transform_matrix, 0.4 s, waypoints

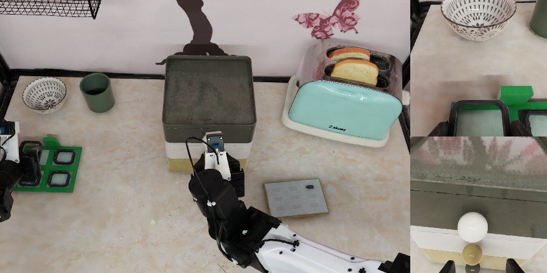R 390 -28 176, 93 8 -37, 11 -99 5, 44. L 470 425 58, 86 0 -52, -1 -100 -2, 49. Camera 5 0 867, 54 -1 -84, 1 -100 2
right matrix: 0.360 0.107 0.927 0.390 0.082 -0.993 0.082 -0.028 0.929 0.047 -0.366 0.176; gripper: 0.044
left matrix: 0.519 -0.007 0.855 0.470 -0.021 -1.000 0.004 0.425 0.855 -0.020 -0.519 0.058; gripper: 0.049

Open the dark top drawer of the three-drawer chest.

right matrix: 0.319 0.106 0.942 0.397 0.046 -0.994 0.097 -0.018 0.947 0.012 -0.322 0.187
left matrix: 0.545 -0.026 0.838 0.468 -0.006 -1.000 -0.027 0.423 0.838 0.010 -0.545 0.044; gripper: 0.034
